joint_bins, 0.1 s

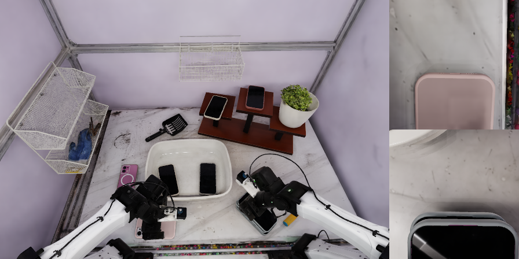R joints 36 63 36 -40 -2 -4, 190 -155 72, 30 26 -92, 65 -76 -1, 88. L joints -36 58 38 -59 13 54, 118 168 76, 0 -29 -96, -100 3 -1, 88. Camera -116 57 878, 64 -1 -77, -2 -100 0

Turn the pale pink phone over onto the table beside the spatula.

133 153 158 119 133 154 255 128 128 128 128 128 128 255
